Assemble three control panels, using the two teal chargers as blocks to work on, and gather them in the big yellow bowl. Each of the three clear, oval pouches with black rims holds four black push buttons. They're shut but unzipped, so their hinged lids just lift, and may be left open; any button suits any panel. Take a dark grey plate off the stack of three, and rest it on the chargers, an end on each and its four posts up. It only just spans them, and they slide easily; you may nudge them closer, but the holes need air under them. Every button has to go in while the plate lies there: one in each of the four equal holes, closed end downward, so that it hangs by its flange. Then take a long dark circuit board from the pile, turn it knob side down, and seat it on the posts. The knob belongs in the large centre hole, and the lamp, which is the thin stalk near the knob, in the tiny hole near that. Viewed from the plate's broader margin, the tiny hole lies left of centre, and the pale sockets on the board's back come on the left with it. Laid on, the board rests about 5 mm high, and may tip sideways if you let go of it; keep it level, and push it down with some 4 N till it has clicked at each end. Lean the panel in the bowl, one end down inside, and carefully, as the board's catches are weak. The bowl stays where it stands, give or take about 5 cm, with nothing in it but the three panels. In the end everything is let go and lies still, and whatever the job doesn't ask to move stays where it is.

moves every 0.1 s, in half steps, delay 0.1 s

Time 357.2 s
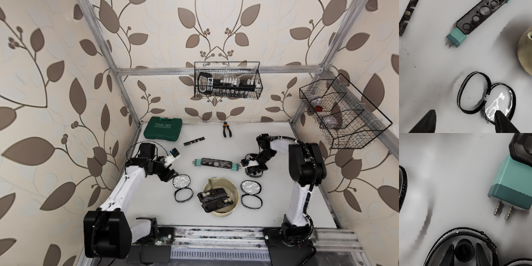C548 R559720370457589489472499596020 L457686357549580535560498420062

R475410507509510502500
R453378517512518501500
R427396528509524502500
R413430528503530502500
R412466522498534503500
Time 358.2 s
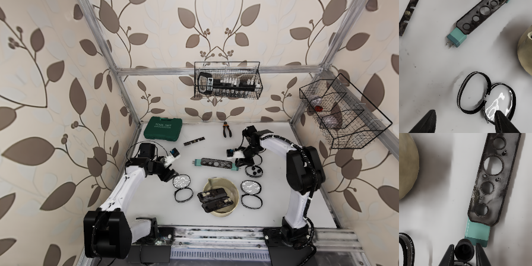C548 R537705373456590498493499600020 L457686357549580535560498420062

R428494544508530503500
R427494545508534503500
R413494548508536503500
R426492543508528503500
R426490543509528504500
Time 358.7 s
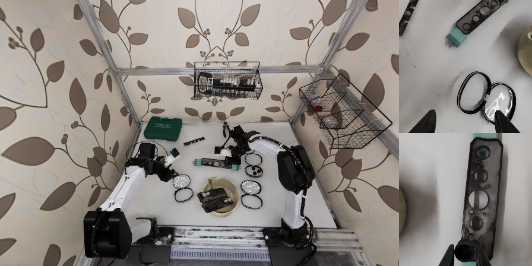C548 R522706376457590503508501600020 L457686357549580535560498420062

R430490545509530504500
R426490547509530504500
R426490543509528504500
R447488535511522506500
R462498532511518506500
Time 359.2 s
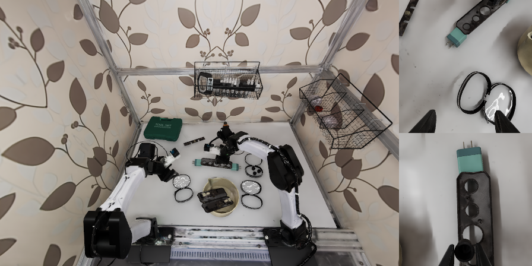C548 R510707379458590508522501598020 L457686357549580535560498420062

R472506531511514506500
R472512531509510504500
R471514526509506504500
R469508525511506506500
R470500527512506507500
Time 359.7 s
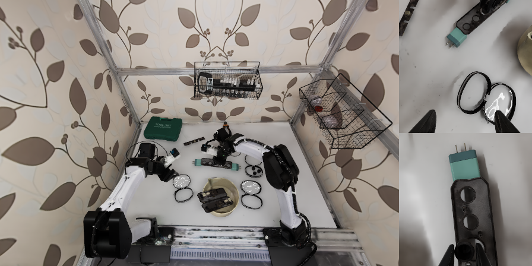C548 R507711380459591510528502596020 L457686357549580535560498420062

R470498527512506507500
R471504526511504506500
R474502525511504506500
R477494525512504507500
R478486526512502507500
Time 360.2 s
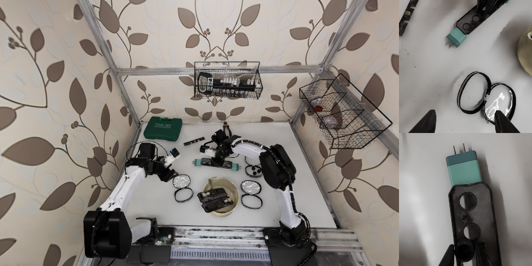C548 R505714380460591510530502595020 L457686357549580535560498420062

R481484526512502507500
R482486524512502507500
R482486524512502507500
R483486520511502506500
R488488513508500503500
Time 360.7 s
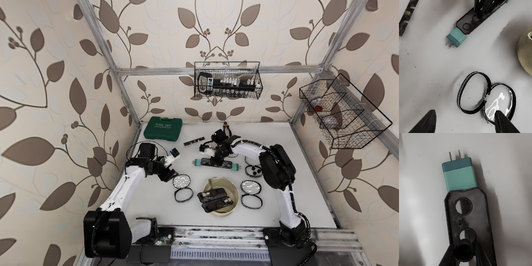C548 R504713382458590513530500595020 L457686357549580535560498420062

R493492510
R498496506
R502502501
R502504497
R502504497
